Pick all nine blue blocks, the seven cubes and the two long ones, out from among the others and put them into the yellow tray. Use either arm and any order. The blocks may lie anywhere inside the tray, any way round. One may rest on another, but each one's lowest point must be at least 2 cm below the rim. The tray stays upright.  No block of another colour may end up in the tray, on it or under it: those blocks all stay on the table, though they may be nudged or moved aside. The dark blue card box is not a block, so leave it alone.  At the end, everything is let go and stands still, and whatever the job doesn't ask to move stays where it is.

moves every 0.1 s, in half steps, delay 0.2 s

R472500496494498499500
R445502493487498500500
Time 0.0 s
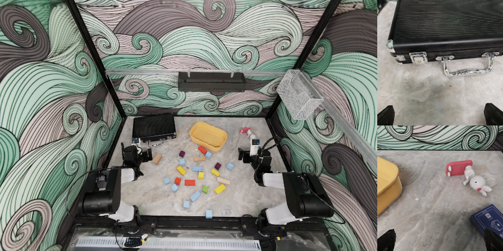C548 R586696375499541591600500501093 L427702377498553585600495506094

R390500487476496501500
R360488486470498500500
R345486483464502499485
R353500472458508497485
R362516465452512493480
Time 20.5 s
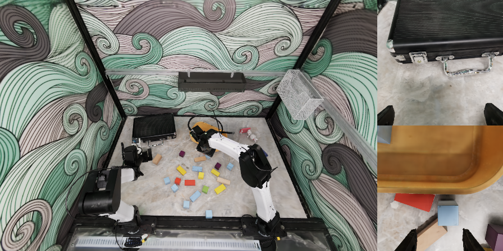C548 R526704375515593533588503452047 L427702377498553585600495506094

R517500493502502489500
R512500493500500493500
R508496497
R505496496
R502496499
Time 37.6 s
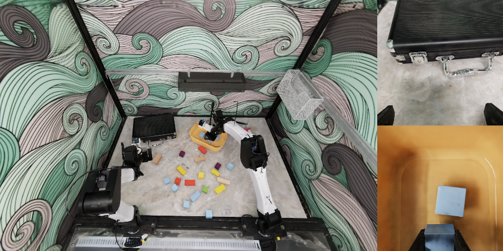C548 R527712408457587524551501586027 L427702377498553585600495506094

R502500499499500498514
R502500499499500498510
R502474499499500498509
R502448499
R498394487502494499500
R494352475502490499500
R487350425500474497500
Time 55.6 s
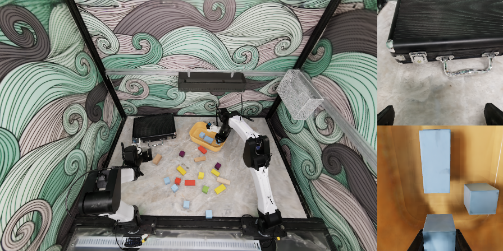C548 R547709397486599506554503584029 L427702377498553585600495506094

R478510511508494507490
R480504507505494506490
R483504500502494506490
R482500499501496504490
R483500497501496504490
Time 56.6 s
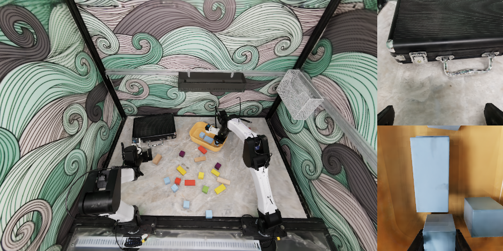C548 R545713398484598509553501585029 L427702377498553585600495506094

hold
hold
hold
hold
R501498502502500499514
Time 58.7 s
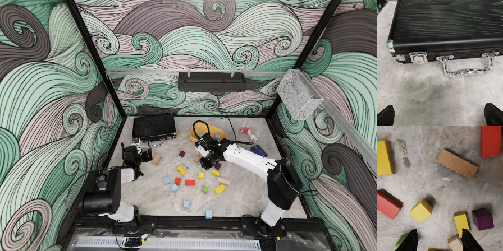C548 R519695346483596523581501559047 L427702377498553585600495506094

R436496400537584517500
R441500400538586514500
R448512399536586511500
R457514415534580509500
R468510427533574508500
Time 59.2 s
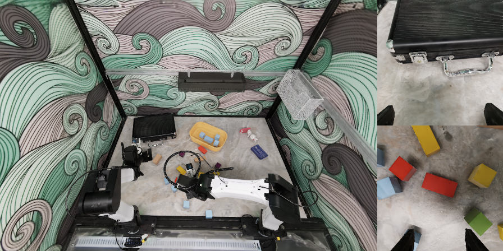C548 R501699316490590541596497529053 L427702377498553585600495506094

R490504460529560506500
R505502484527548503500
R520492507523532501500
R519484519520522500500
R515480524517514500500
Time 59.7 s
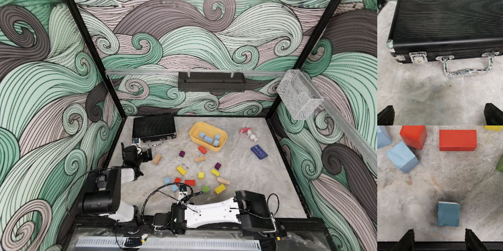C548 R492706299502586551600499498053 L427702377498553585600495506094

R511480524516510498500
R509482523516506498500
R509482523516504498500
R510486520513502498500
R508490514509502498500
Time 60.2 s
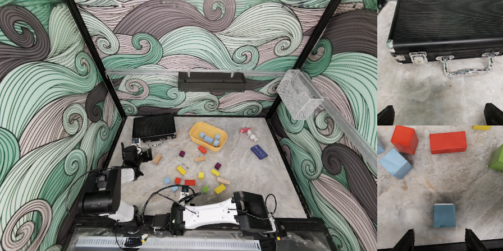C548 R493705300505584554600500491053 L427702377498553585600495506094

R504492509
R502496503
hold
hold
hold
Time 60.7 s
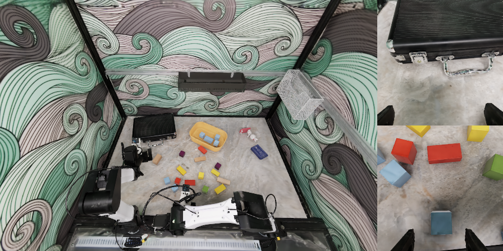C548 R494704301506581558600499490053 L427702377498553585600495506094

R503516500
R504530502
R505540504498498501500
R501542504
R495538506
R493534508
R496534508
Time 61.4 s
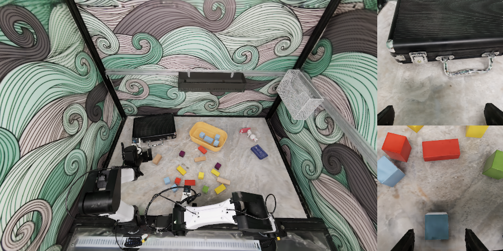C548 R495707302507581558600499490053 L427702377498553585600495506094

R499534508
R499534508
R500534507
R500530507
R502524506
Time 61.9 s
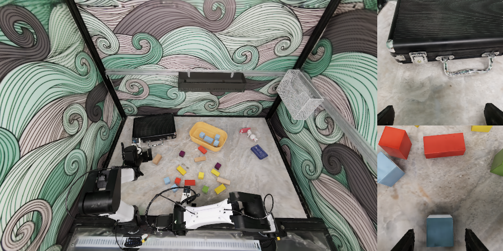C548 R494711302505581558600501490053 L427702377498553585600495506094

R502518506
R502516506
R504516505
R504514505
R502514503
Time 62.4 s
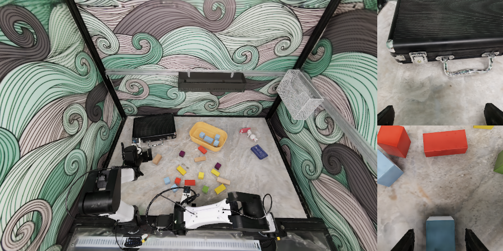C548 R494713303505581558600501490053 L427702377498553585600495506094

R501510502
R500506500
hold
hold
hold
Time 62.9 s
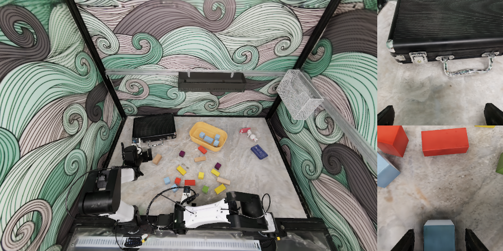C548 R495715303505581558600500491053 L427702377498553585600495506094

R502498499499500498460
R502498499499500498460
R502470506500500500466
R505444514500502500472
R525420564502508499472
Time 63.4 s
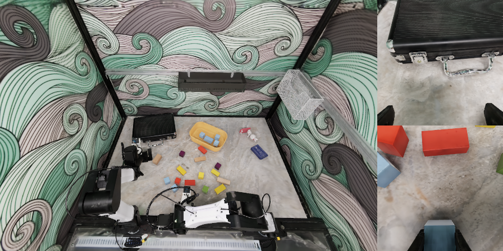C548 R495715303505581558600500491029 L427702377498553585600495506094

R537398610502512503472
R551398649504516505490
R556414663505514504490
R557438662507510500490
R552450661509508498490
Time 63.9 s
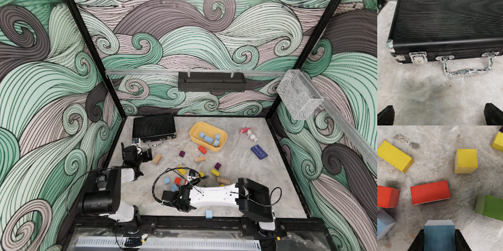C548 R502704322512582557598499480028 L427702377498553585600495506094

R545448665511508502490
R539442673514508505490
R535446678514508505490
R537456677513508500490
R540466675510508497490
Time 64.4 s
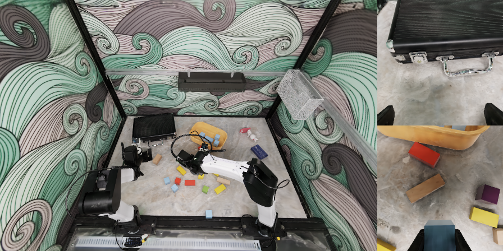C548 R518697356522581555594497466029 L427702377498553585600495506094

R541466673510508497490
R544474674510510500490
R549482670509512498490
R547520657506510498490
R543552642505510496490
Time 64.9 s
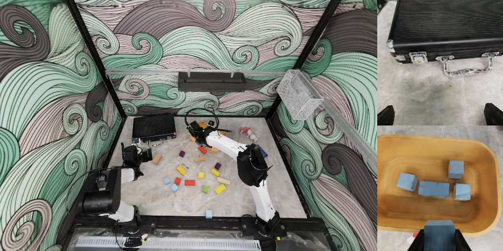C548 R529693393529577556589499455029 L427702377498553585600495506094

R527578590
R507584550
R493558520
R479534518509496506490
R477520519512496506490
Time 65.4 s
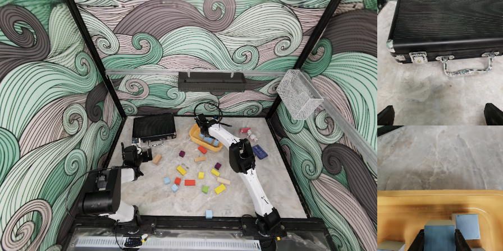C548 R540707414537577552585495448029 L427702377498553585600495506094

R477516517509498506490
R480512513508498504490
R481504511508498504490
R481496511509498506490
R482496509508498504490
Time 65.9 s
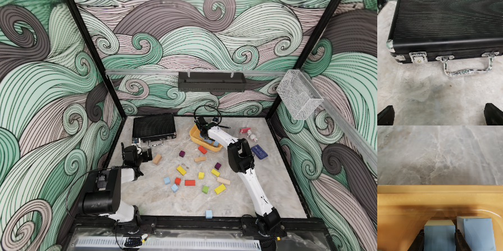C548 R540714415536577553585495448029 L427702377498553585600495506094

R482494509506498505490
R482496506505498504490
R484496505505498504490
R484496505
R488498504
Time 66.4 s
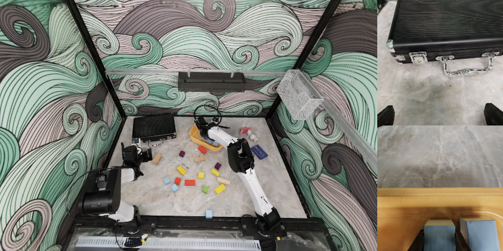C548 R539714416536576555586497448029 L427702377498553585600495506094

R494498502
hold
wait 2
R501498502500500500514
R501498502500500500510
R501472502500500500508
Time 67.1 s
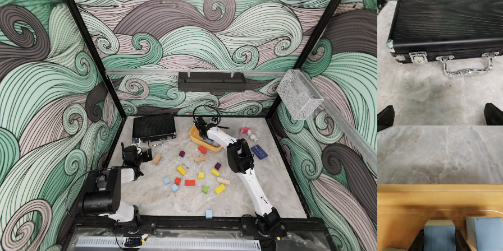C548 R537713416534575556586499449029 L427702377498553585600495506094

R501446502
R501394494
R502356486497498500500
R499362431493492500500
R494382378488486501500
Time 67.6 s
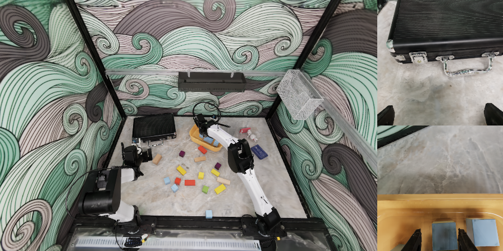C548 R536705418534575557586500449038 L427702377498553585600495506094

R490430326481480501500
R475444325489476508500
R469466331494478512504
R469484341496480515500
R471494343496482515506
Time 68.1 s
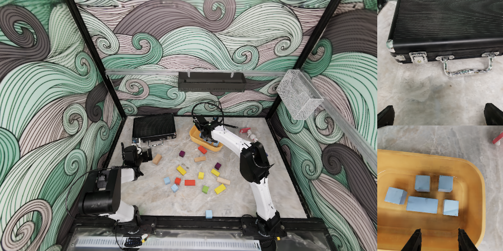C548 R535691391529580552591493459038 L427702377498553585600495506094

R472498341495482516500
R474498340495482516506
R475500339494484515505
R479504337492484513506
R482508334491486512500
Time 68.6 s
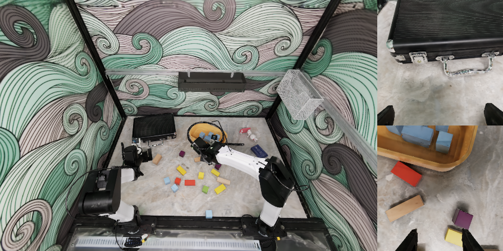C548 R530693357518584551597495475047 L427702377498553585600495506094

R489512331487486510500
R494514330485488506500
R498518330485490504500
R504522330484490502500
R510526346486494501500
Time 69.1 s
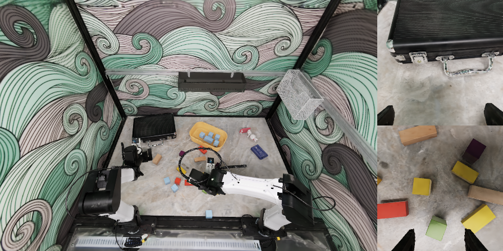C548 R522696323504588548600500493052 L427702377498553585600495506094

R516526366487498500500
R519524409490502500500
R523524441493506498500
R527518473495508496500
R524510489496508495500
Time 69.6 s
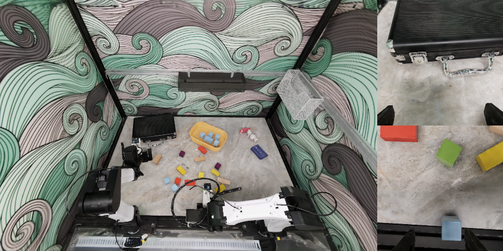C548 R518701295497591541600502505052 L427702377498553585600495506094

R522506496498506494500
R520504497499504496500
R520504497498502494500
R520502497
R518500497
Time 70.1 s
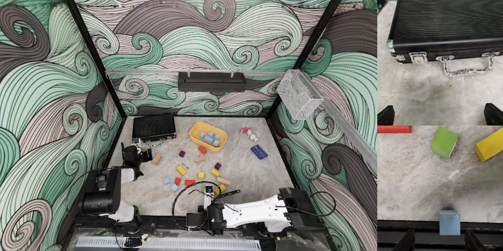C548 R519703293498592540600502501052 L427702377498553585600495506094

R516500498
R512498499
R507496500
R503494500
R500496500
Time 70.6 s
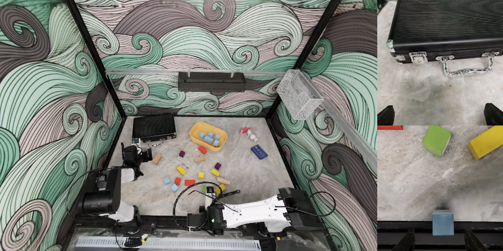C548 R522704293501592539600499501052 L427702377498553585600495506094

hold
hold
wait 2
R500518500501498502500
R502534499
R499538498
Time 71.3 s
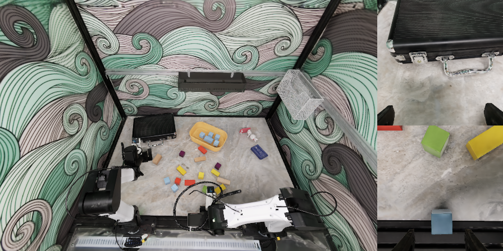C548 R522704293501592539600499501052 L427702377498553585600495506094

R490536500
R486532501
R487534502
R488532501
R487528502
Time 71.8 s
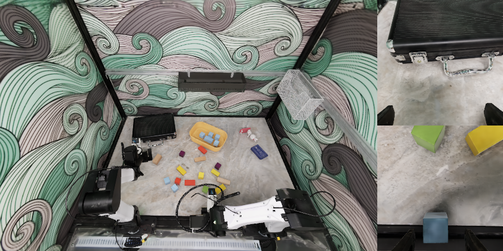C548 R524709292500592539600499501052 L427702377498553585600495506094

R488528501
R488528501
R491526502
R491520502
R491514502
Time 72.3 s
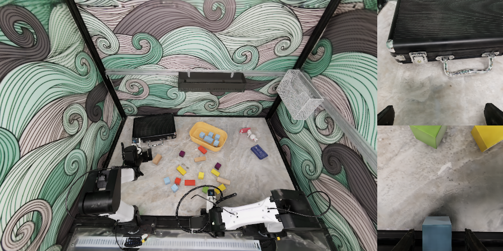C548 R523713292500592539600500501052 L427702377498553585600495506094

R493510500
R496510501
R497510502
R497508502
R497504502
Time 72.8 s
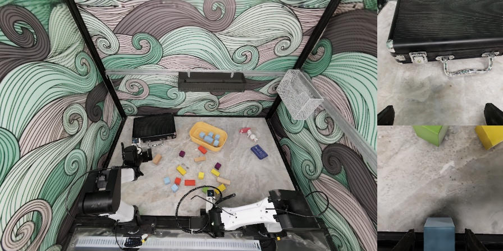C548 R523714292499592539600500502052 L427702377498553585600495506094

R498502501
hold
hold
hold
hold
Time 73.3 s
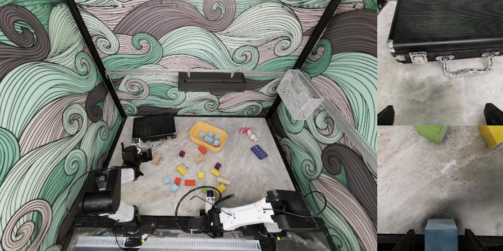C548 R522715292499592539600500501052 L427702377498553585600495506094

R501498502502498499460
R501498502502498499460
R504472512502500499467
R505448521502500499472
R515428574504508499472
R519414623504514502472
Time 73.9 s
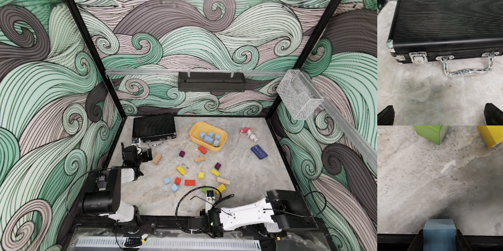C548 R523715292500592539600499501029 L427702377498553585600495506094

R531422663506520501490
R537436671508516497490
R536448670506510495490
R530450672508508497490
R525456675506508498490
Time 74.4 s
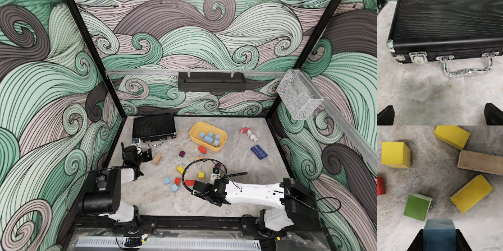C548 R529704319506591540599500483029 L427702377498553585600495506094

R522460678506508498490
R521460679507508500490
R519458680508510501490
R521460679508510501490
R527460677507512502490
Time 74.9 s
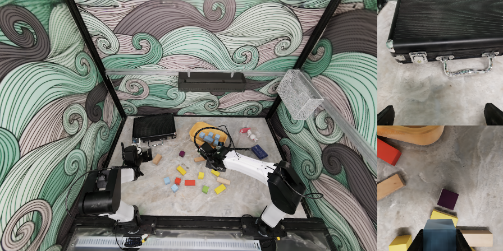C548 R537697354516590541595498469029 L427702377498553585600495506094

R533468675504514499490
R536472673504516499490
R538494666502516499490
R541512656500518497490
R535540608498512497490
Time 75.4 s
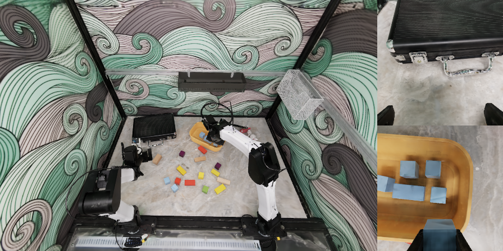C548 R542693393520588544590501456029 L427702377498553585600495506094

R528560561496508495490
R519558516494502495490
R510540513
R505524514
R502518516507500502490
